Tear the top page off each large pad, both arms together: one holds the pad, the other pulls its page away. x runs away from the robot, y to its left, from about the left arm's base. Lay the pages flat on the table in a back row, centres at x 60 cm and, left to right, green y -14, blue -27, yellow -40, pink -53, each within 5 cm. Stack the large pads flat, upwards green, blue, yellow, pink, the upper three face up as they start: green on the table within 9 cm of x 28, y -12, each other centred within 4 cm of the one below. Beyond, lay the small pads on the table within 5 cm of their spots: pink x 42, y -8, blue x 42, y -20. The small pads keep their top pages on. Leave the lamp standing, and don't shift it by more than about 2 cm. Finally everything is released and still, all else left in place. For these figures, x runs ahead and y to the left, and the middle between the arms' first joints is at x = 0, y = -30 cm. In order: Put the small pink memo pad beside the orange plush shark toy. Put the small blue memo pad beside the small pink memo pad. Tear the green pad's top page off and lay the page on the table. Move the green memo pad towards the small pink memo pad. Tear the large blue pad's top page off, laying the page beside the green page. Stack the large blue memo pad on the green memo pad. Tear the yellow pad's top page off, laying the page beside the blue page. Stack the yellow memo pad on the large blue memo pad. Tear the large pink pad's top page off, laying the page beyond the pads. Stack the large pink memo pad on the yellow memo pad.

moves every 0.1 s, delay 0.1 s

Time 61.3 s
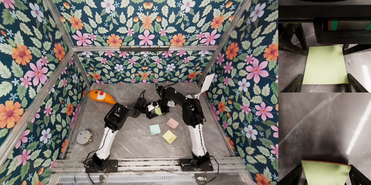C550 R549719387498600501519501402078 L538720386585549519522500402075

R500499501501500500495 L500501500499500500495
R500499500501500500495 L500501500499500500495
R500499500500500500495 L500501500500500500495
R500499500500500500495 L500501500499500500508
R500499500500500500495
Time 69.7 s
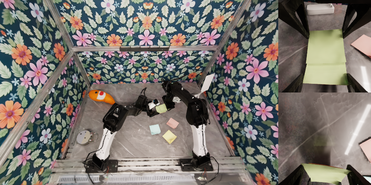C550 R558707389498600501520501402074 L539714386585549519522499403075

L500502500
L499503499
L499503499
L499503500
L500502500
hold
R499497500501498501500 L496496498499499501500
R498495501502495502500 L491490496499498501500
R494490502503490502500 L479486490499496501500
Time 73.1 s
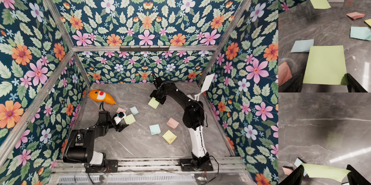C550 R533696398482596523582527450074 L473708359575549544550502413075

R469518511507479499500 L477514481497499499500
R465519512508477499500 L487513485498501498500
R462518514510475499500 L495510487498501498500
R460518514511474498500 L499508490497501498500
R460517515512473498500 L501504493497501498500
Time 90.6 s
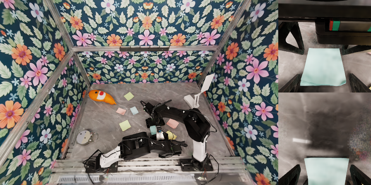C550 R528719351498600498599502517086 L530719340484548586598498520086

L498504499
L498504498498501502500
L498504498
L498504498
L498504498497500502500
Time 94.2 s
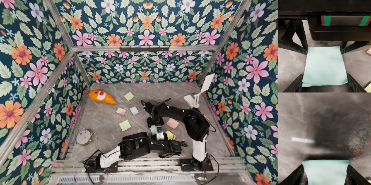C550 R529717351499600497599501517074 L530719341484548586598499519073

R500493498 L498503499
R500495499 L498503499
L498503499
L498503499
L498503499
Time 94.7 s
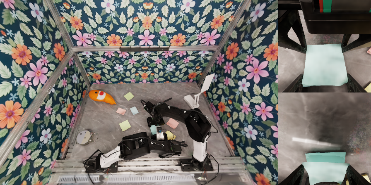C550 R529715351499600498599502517074 L530719340484548586598499519073

L499503499
L499503499
L498503499
L499503499
L499503499
L499503499
L499503499499500500514
L499503499499500500507
L500503499
L503504500
L502504500
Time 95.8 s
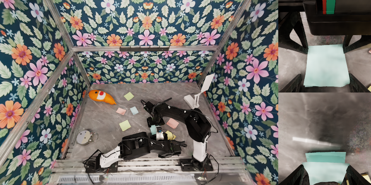C550 R528715350498600497599502517074 L529719340483548586598501519081

L502504500
L502504500
R499498505 L502503500
R498494510 L502504501
R497487520 L501503502
R497485523 L501503502
R501492519 L501503503
R502496513498499497500 L501503504
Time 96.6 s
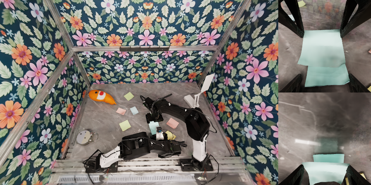C550 R525708359495600501599505516074 L529719340483548586598501519081

R505499507496498496500 L501502505
R505503504496498496500 L501503505
R505505501497498497500 L501503506
R506508498497499497500 L501503505499499498495
R505508498497499497500 L501503505499499498495
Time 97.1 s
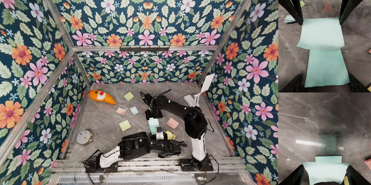C550 R525706361496600500599504516074 L529719341484548586598501518080

R504508498497499497500 L500503505499499498494
R504508499498499497500 L499502505500499499494
R503507500 L498502505500499500494
R502504501 L497502505500499500495
R502502501 L497502504
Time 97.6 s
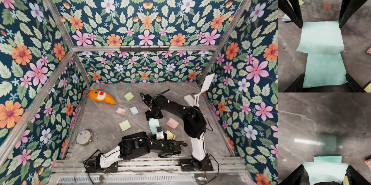C550 R526707360498600498599502517074 L530719341485549586598499518071

L496502504
L496502504
L496502504
L496498504
R500501500500500500507 L496495504
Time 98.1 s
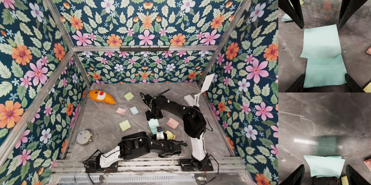C550 R526707360499600498599502517072 L530719341485549586598499518069

L496491504
L496488504
R500500500500500500507 L500500500500500500500
L500500500
hold
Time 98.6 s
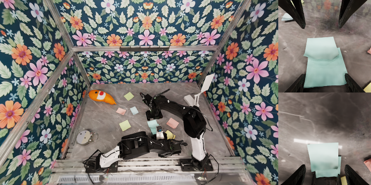C550 R526708360499600498599502517067 L530719341484550585598500518069

hold
hold
R499505500500498500524 L500498500501500500511
R499510500500497500524 L500497500501500500511
R497518501500495500512 L502495501501499499517
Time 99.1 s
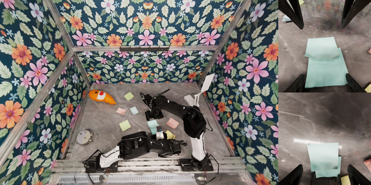C550 R526708360499600498598502518090 L529719341483550585598502518078

R497524500500494500500 L505495502501498497511
R496524501500494500500 L507495502501498496506
R496521501500495501500 L509496503502497494500
R496516502501497502500 L510496503503496494500
R497513502501498502500 L510496504504495494500
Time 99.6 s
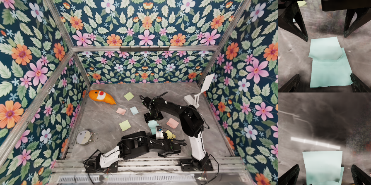C550 R526716360500600497597501523090 L528719341480551584598506519088

R497511501 L510497505505496493500
R497511500 L510499505505497493500
R497511499 L510501505505497492500
R498509499 L510503505505498493500
R498507499 L510504505505498493500
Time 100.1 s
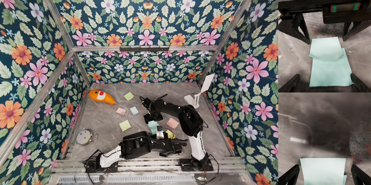C550 R526719361499600498597501524090 L528719340478551583597506522088

R498505499 L510505505505499493500
R499504498 L510505505505499494500
R499504498 L510505504504499494500
R499504498 L510505504504499494500
R499503498 L509505504504499494500
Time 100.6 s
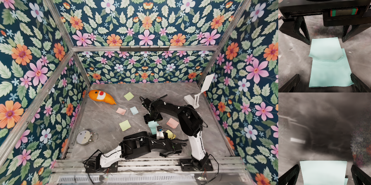C550 R526720361499600498597502524090 L528719341478550584597506523088

R500503498 L509505504504499494500
R500503498 L509505504504499494500
R501503498 L509505504504499494500
R501503498 L509505504504499494500
R501503498 L509505504504499494500
R501503498 L509505504504499494500
R501503498 L510505504504499494500
R501503498 L509505504504499494500
R501503497 L509505504504499494500
R501503497 L509505504504499494500
R501503498499499499495 L509503504504499494500
R501503498499499499495 L509502504504499495500
R501501498499499499494 L509498504503499495500
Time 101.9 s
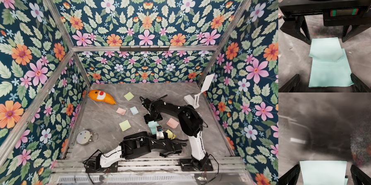C550 R526720361499600498597502525086 L528719341478550584597505523088

R500499498499500500494 L509494504503499495500
R499491502499500500494 L509492504504499494500
R498483506499500500494 L509491504504499494500
R497477509500500500494 L509491504504500494500
R495474511500500500494 L509491504504500494500
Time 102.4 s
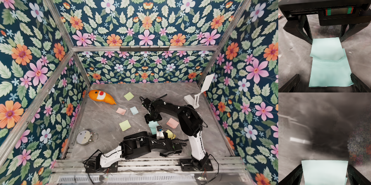C550 R525719361499600498597502525076 L528719341477550583597505523088

R497476509500500500494 L509491504504500494500
R499480507499500500494 L509491504504500494500
R501484504 L509491504504500494500
R500486503 L509491504504500494500
R499486504 L509491504504500494500
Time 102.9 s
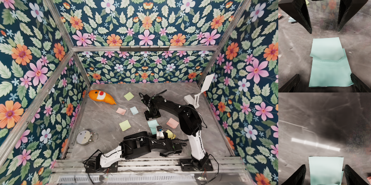C550 R524713365498600498597502525067 L528719341477550583597505523088

R499485505 L509492504503500494500
R498484506 L508492503503499495500
R499485505 L507492503503500496500
R499487503 L505492502503500497500
R500490501 L503493502503500498500
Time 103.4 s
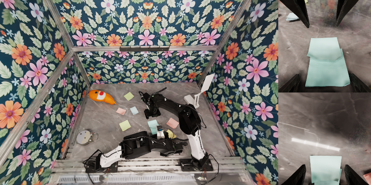C550 R524711366499600498597502525067 L530719341479551583597502523089

R499491501 L502493502503500499500
R499491502 L501493502503500499500
R498491502 L501493502503500499500
R499493502 L501494502503500499500
R500496501 L501494502503500499500
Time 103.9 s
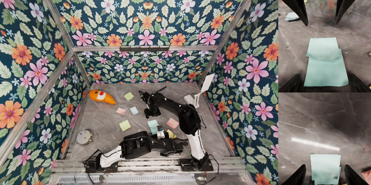C550 R524709367499600498597502525067 L530719341479551583597501523089

L501495501
L500496501
L500497500
L500498500
L500498500
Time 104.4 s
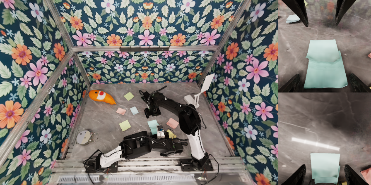C550 R524709367499600498597502525067 L530718342479549585597501523089

hold
hold
hold
hold
hold
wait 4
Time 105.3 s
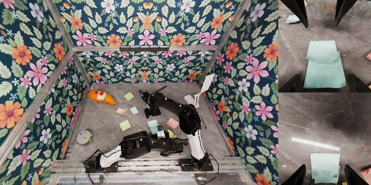C550 R524709367499600498597502525067 L530717342480549585597500523089

hold
R500502497500500500523 L499503499
R501505494500501500523 L499505499
R504511487500501500512 L500507500
R507516481 L500510500
R505509484 L499510500
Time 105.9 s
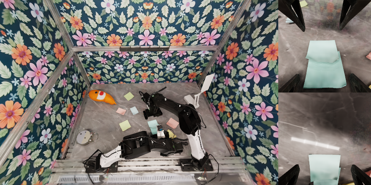C550 R526714364502600494597500525090 L530717342480549585597499523089

R499502491504502503500 L499511499
R495498496505502504500 L498511499
R496501494505502503500 L499512499
R497499495504502503500 L498512499
R497499496503502503500 L498512499
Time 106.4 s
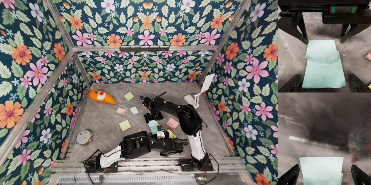C550 R527719360501600495597500524090 L531718342481549585597497523089

R497497499503502503500 L498512499499500503500
R497498499503502503500 L498512499499500503500
R498499498503501502500 L498513499499500503500
R499500497 L498512499499500503500
R500502497 L498512499499500503500
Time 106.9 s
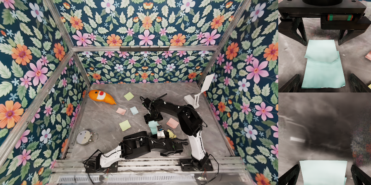C550 R526720361499600496597502524090 L531718342481549585597497523089

R500503497 L498511499499500503500
R501503496 L499507500
R501503496 L499505499
R501503496 L499505499
R501503496 L499504499
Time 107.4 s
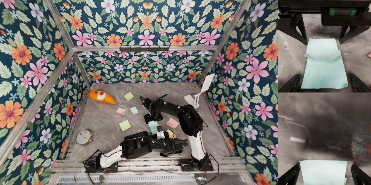C550 R526720361499600497597502524090 L530719342480549585597498524089

R501503496 L499504499
R501503496 L499504499
R501503497 L499504499
R501503497 L499504499
R501503497 L499504499
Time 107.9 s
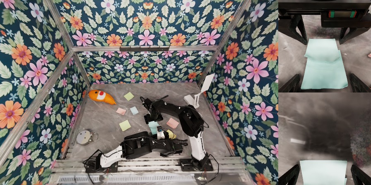C550 R526720361498600499597502524090 L530719342480548585597498524089

R501503497 L499504499
R501503497 L499504499
R501503497 L499504499
R501503497 L499504499
R501503498 L499504499
R501503498 L499503499
R500503498 L499503499
R500503498 L499503499
R501503498 L499503499
R500503498 L499503499
R500503498 L499503499
R501503498 L499503499
R500503498 L499503499
R500503498498500499495 L499503499499500501495
R501503498498500499495 L499503499499500501495
R500503498498500499494 L499503499499500501494
R500503498499500499494 L498503499499500501494
R500503498499500499494 L497503499499500502494
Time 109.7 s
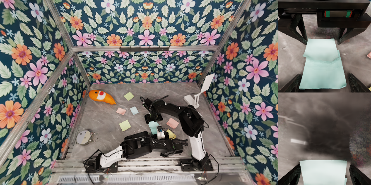C550 R526720361498600499597502523081 L531720342481548586597497524081

R500503498499500499494 L496502499499500502494
R500503498499500499494 L495502499499500503494
R501503498499499499494 L495502499499500503494
R501503499499499499494 L495502498499500503494
R501503499499499499494 L495502498499500503494
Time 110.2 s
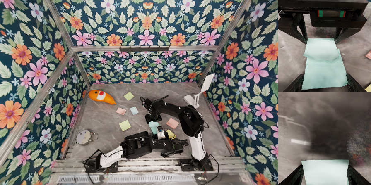C550 R526720361498600499597502522074 L532720342481548586597496524073

R501503499499499499495 L495502499499500503494
R501503499499499499495 L494502499499500503500
R501503499499499499507 L494502499499500503500
R501503499 L494502498499500503500
R501502499 L494502499499500503500
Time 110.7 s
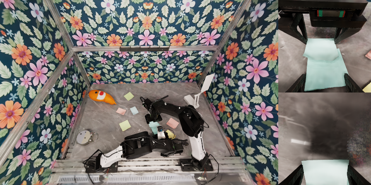C550 R526720361498600499597502522074 L532720342481548586597496524067

R501502499 L494502499499500503500
R501501499 L494502499499500503500
R501498499 L494502498499500503500
R500491502 L495502499499500503500
R499484505 L495502499499500503500
R498476509 L494500499499500503500
R498470512 L494499499499500503500
R497467514 L494498499499500503500
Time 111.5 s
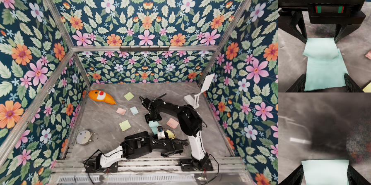C550 R525718362500600497597500523074 L532720342481548586597496524067

R499471512 L495498498499500503500
R500475510 L494491499499500503500
R501477509 L495484499499500503500
R501479509 L495481498499500503500
R502481509 L496479499
